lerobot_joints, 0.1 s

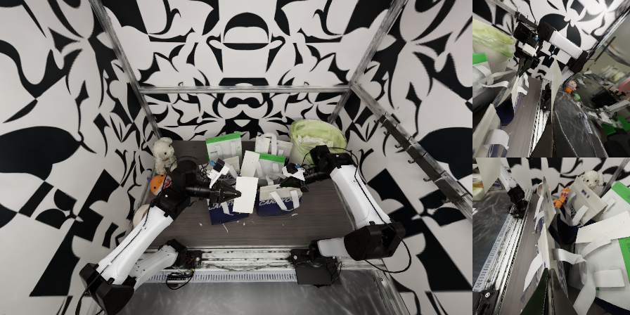R joints 5 80 82 -82 -54 -83, 234 -148 278, 1 81 -58, 100 3 6, 4. L joints -30 55 56 -15 63 -16, 144 46 368, -10 -99 -11, -87 3 50, 0. Camera -118 61 893, 63 -2 -78, -1 -100 1
{"right_j1.pos": 5.1, "right_j2.pos": 80.5, "right_j3.pos": 81.6, "right_j4.pos": -82.2, "right_j5.pos": -53.5, "right_j6.pos": -83.4, "right_grip.pos": 5, "left_j1.pos": -30.3, "left_j2.pos": 55.1, "left_j3.pos": 56.2, "left_j4.pos": -14.7, "left_j5.pos": 63.1, "left_j6.pos": -16.2, "left_grip.pos": 0}

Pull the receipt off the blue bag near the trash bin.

{"right_j1.pos": 5.3, "right_j2.pos": 83.4, "right_j3.pos": 80.9, "right_j4.pos": -81.9, "right_j5.pos": -53.3, "right_j6.pos": -85.5, "right_grip.pos": 0, "left_j1.pos": -25.0, "left_j2.pos": 56.6, "left_j3.pos": 64.4, "left_j4.pos": -31.7, "left_j5.pos": 74.3, "left_j6.pos": -10.5, "left_grip.pos": 0}
